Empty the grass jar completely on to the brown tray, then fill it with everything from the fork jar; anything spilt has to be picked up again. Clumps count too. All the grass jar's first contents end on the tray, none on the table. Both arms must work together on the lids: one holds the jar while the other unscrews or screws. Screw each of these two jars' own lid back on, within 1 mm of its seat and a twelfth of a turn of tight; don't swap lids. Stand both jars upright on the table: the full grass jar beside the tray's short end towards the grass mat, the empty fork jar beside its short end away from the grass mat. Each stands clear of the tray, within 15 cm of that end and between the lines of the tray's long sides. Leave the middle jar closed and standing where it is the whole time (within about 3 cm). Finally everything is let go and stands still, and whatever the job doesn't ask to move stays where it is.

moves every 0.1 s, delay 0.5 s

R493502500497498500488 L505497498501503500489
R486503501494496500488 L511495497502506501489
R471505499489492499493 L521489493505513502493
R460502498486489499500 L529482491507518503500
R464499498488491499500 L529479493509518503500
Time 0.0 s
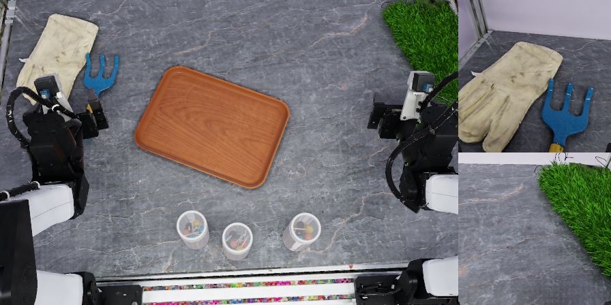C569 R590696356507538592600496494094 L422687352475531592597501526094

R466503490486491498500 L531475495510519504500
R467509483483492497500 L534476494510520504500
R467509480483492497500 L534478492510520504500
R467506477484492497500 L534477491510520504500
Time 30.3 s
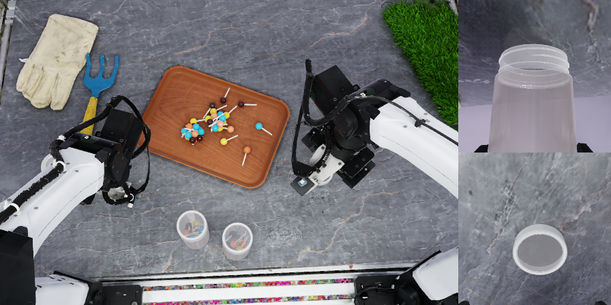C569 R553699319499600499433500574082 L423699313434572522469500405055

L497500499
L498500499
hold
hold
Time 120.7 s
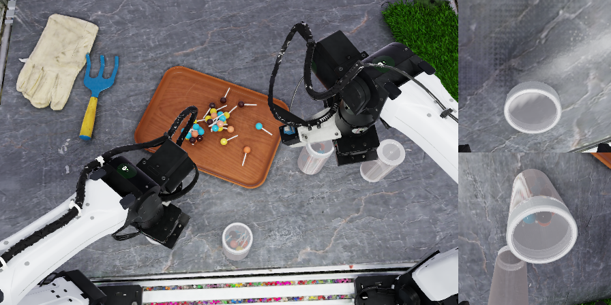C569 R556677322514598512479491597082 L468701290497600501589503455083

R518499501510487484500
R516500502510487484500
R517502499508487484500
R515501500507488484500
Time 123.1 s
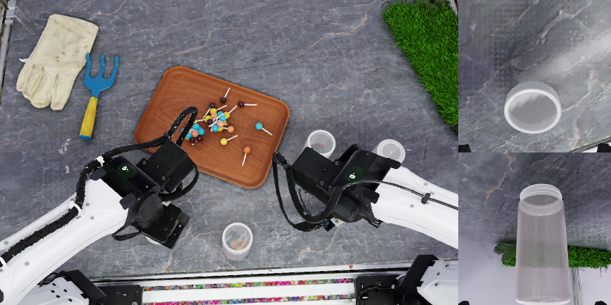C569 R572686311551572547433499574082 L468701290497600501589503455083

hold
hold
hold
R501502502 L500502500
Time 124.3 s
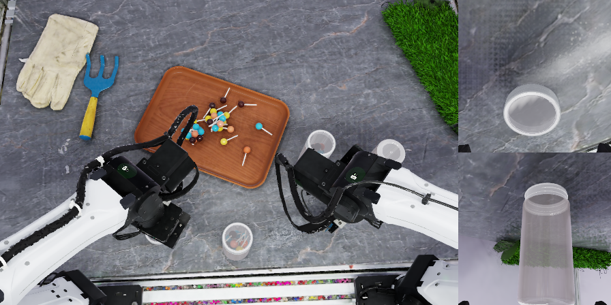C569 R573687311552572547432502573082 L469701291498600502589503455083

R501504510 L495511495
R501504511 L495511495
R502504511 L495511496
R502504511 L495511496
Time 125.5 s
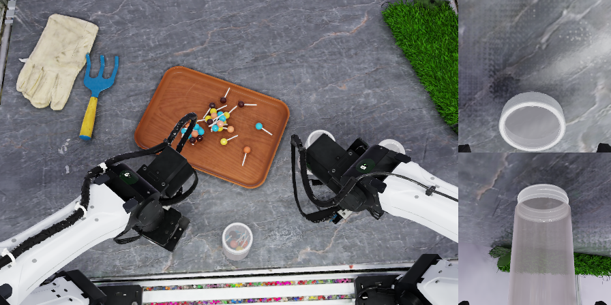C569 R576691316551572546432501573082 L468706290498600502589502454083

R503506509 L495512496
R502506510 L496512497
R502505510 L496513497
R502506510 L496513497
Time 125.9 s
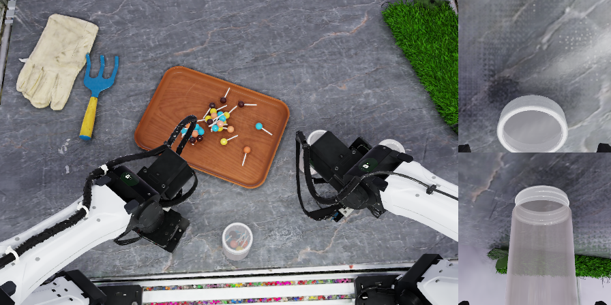C569 R578693317551572546432501573082 L468708289498600502589503454083

R502506510 L496513497
R502507509 L496513496
R502507509 L496513497
R502508509 L496513497
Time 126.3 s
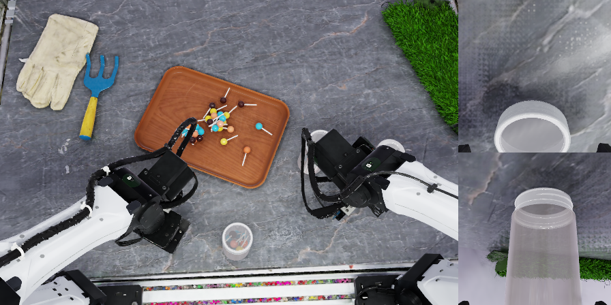C569 R579695318551572546432501573082 L468710289498600502589503454083

R502508509 L496513497
R501506508 L496513497
R499504507 L496513497
R500500500500500500500 L500500500500500500500
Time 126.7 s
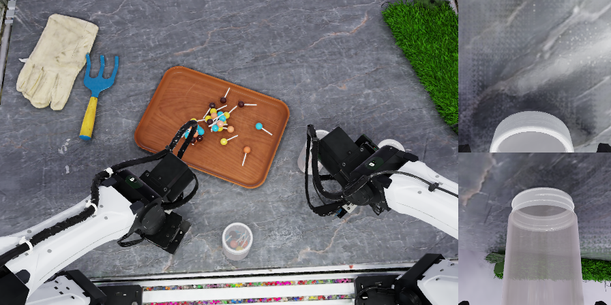C569 R580696320551572547432501573082 L468713289498600502589502454083

R500500500
L500499500
hold
hold
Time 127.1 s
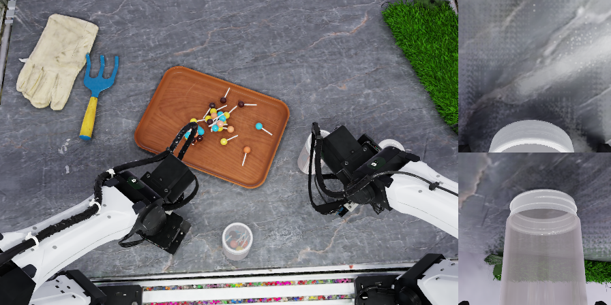C569 R581697321551572547432501573082 L468714289498600501589502454083

R500500502
R499500502 L500499501500500500490
R499500502 L500498500500500500490
R499501504 L500498500500500500489
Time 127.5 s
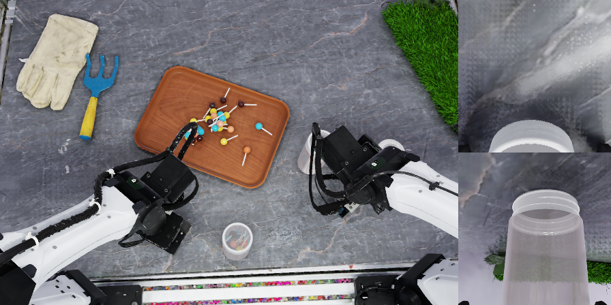C569 R582697320551572547432502573082 L468714289498600502589502454083

R499501506502501502500 L499499499500500500494
R498502508502501502500 L499500499500500500491
R498503508502501502500 L499500499500500500494
R498503507 L499500499500500500492
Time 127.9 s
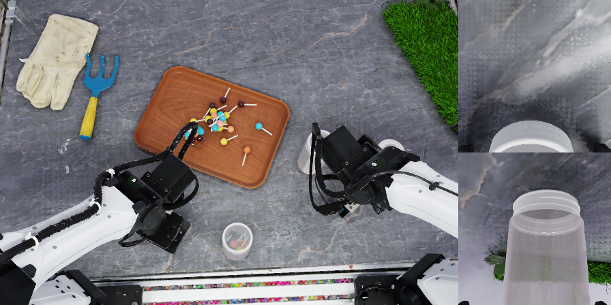C569 R582697320551572547432502573082 L468714290498600502589502454073

R498503505 L499500499500500500495
R499502503500500500460 L499500499500500500460
R499502503500500500460 L499500499500500500460
R499502502499500500460 L499500499500500500460
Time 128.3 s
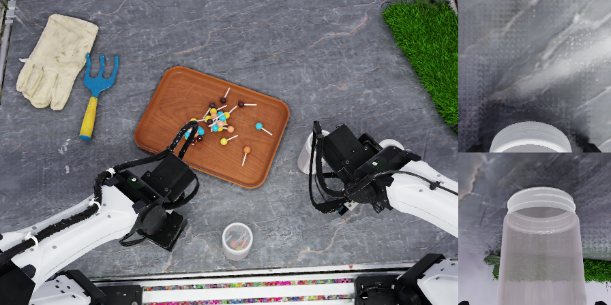C569 R581697321551572547432499574082 L468714290499600502589502454062

R499502502499500500460 L499500499500500500460
R499502502500500500460 L499500499500500500460
R499502502500500500460 L498501498
R499495502500500502490 L498501498
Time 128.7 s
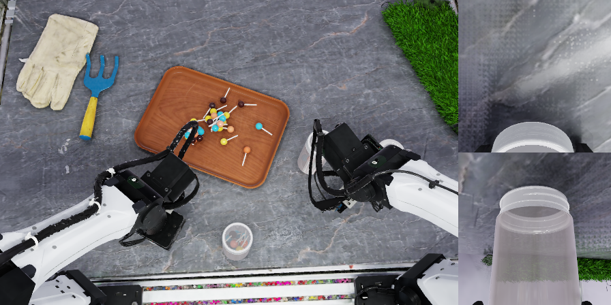C569 R581698322551572548432498574053 L468714290499600502589502454055

R499488502 L498501498
R499477505501501509490 L498502498
R498467507503501515490 L499501499
R497461510506500522490
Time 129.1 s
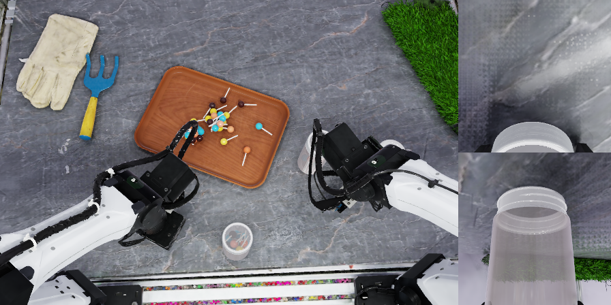C569 R581698322551571548432499573053 L468714290499600503589502454055

R495462510507498525490
R491465509508496525490
R488466509508494526490
R483465510510493526490
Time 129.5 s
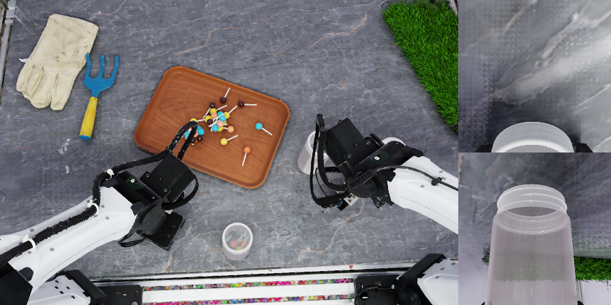C569 R582694324548574547434495575053 L468714290499600502589502454055

R481462511512493527490
R476462511513492528490
R473462512514492528490
R468463513513492529490
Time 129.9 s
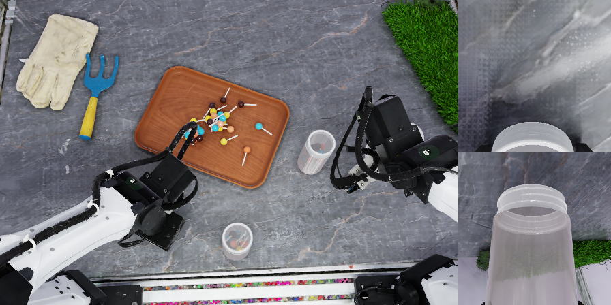C569 R583683327531579553439474575053 L468714290499600502589502454055

R465463514513492530490
R461465513512493532490
R459467512511494533490
R455469510510494534490
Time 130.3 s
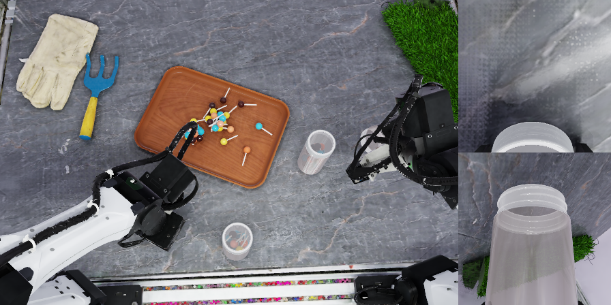C569 R581675328511580559446455571053 L468714290499600502589502454055

R454470509508494535490
R452473507507494535490 L501491501500499499490
R450477504505493535490 L502481502500498498490
R452482501503493532490 L505467506500496494490
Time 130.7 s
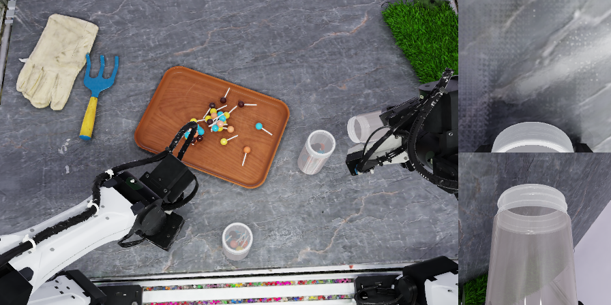C569 R573671330489577563455439566053 L468714290499600502589502454055

R453485498501492529490 L509456510501494489490
R456485497501492527490 L509455509501493487490
R457485497501491526490 L510455506500493486490
R457487495500491525490 L511456504499493485490
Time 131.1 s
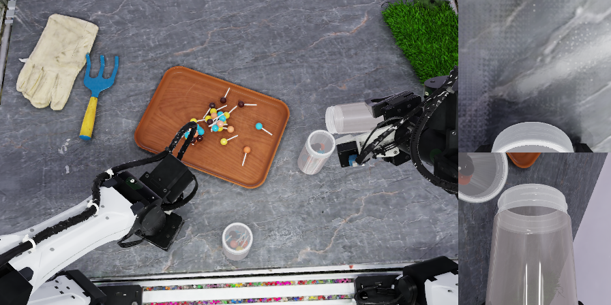C569 R563668332467569564472428563053 L467713289498600501589502455055

R458486495500491524490 L512457505499493484490
R457484493500491524490 L514456507500492483490
R458482493500491525490 L515455508500491482490
R460481492500491524490 L516457508500491482490
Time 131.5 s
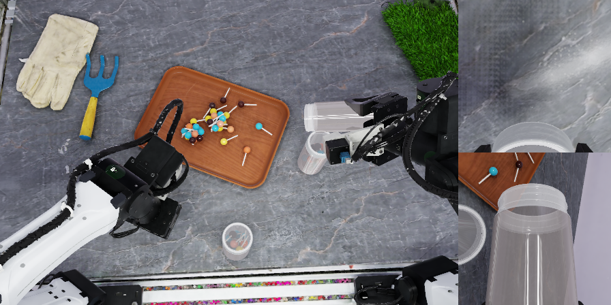C569 R553668331450562560485425565053 L469700294509599505592493462055

R461480492500490524490 L515455509500491481490
R460478492500490524490 L515454508500491480490
R461477492500489524490 L514453509500491480490
R462474492500489524490 L513450508501492480490
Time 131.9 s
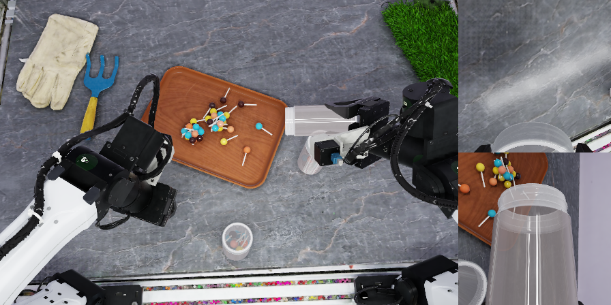C569 R543669329436555555494426567053 L471687297523597507593480470055

R464471492500489524490 L512449507501492480490
R464470491500489524490 L511448506501492480490
R465469491500488524490 L511447506501492480490
R466468491499488524490 L511446506501492479490
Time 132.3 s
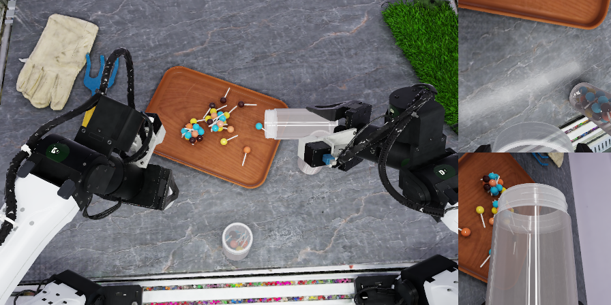C569 R534669328425545548503429571053 L474674301538592512591465479055

R468467491499488523490 L511447506502493479490
R469465491499487523490 L515449510501493479490
R470465491499487523490 L520450513501493478490
R473466491499487522490 L522452516501493479490
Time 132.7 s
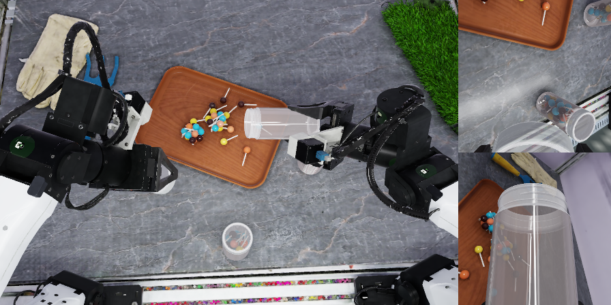C569 R525666327415533541510433574053 L475661304551584517586451488055

R475467490499487520490 L525462520501494481490
R479467489500487518490 L525469522502495483490
R482468489500488516490 L525475521502497485490
R484469489501489515490 L524476518503498487490
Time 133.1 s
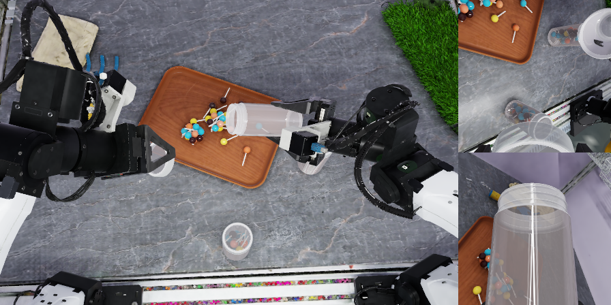C569 R517663327408520533515440579053 L477647307562574524577437495055

R485469490502490513490 L522477516504499488490
R487471490503491511490 L519478514505499490490
R489472491504492510490 L517481512506500491490
R489472491504492510490 L516485511506500493490
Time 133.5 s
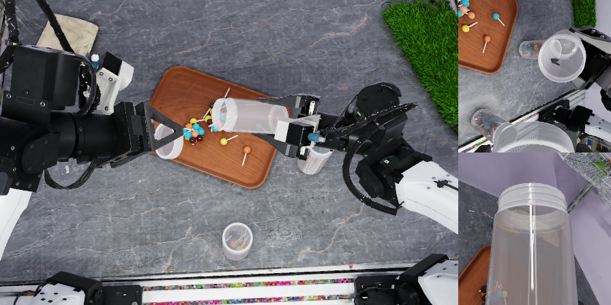C569 R511660327404510526517447583053 L481641312570566527568427503055

R489474492504492509490 L516488510505501494490
R489475492503492509490 L515492510505501495490
R491476492503493508490 L513494509504501495490
R493477491504494507490 L510494508504500496490
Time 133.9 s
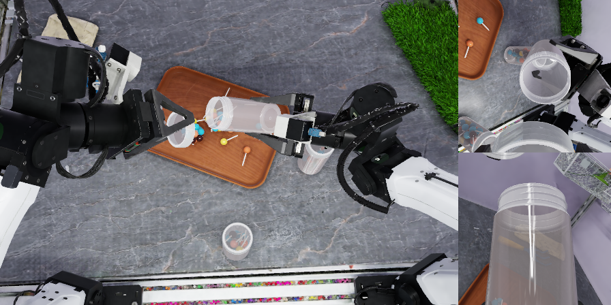C569 R509659326402504521516451586053 L485639315573562528564423505055

R494478491504495506490 L508495507504500497490
R494479491505495505490 L507495506504501497490
R494481492504495505490 L506495506504501497490
R495481492505495505490 L506495506504501498490
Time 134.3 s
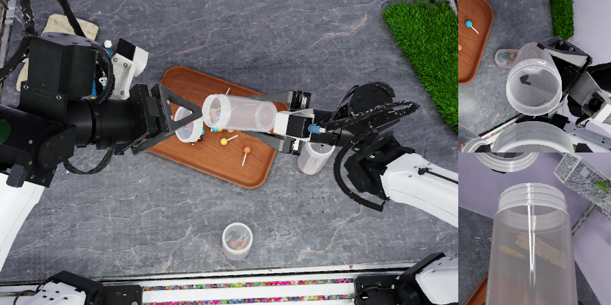C569 R507657327402500518516453587053 L488638316575560529561421504055

R496484494504496504490 L506495506504501498490
R498490496503498502490 L505496505504501498490
R499495498 L504496503503500498490
L502497502
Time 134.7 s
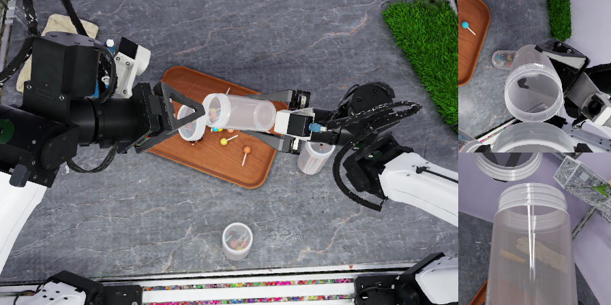C569 R507656326401499516515453587053 L488638316575559529561421504055

L501498500
L500498499
hold
L499499498
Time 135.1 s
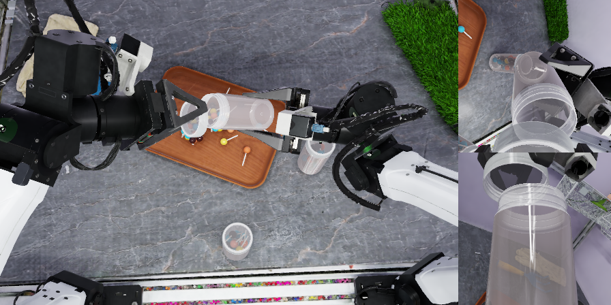C569 R506652325401495513514450586053 L489637318576557530560420502055

L499499498
L499499498
L499499498
hold
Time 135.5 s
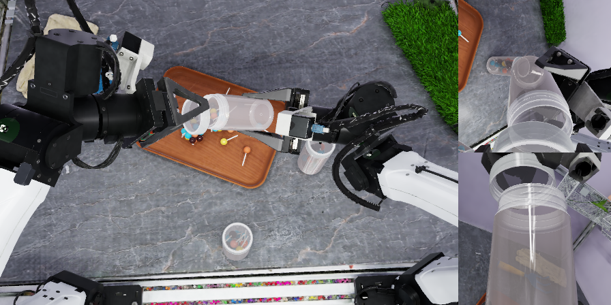C569 R506652324401495513514450586053 L490637318576557531559419501055

hold
hold
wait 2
L503504503
L507506505499501500490
